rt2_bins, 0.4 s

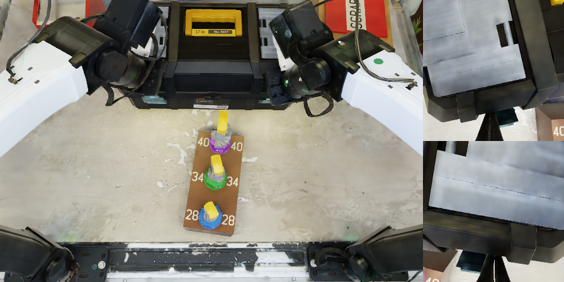R 333 -153 150, 38 3 -92, 20 -98 5, 0. L 346 128 173, 43 -7 -90, -23 -97 -3, 0. Camera 4 9 721, 35 -2 -94, -1 -100 2

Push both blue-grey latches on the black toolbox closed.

0 119 126 111 125 134 128 255 122 129 113 127 130 128 255
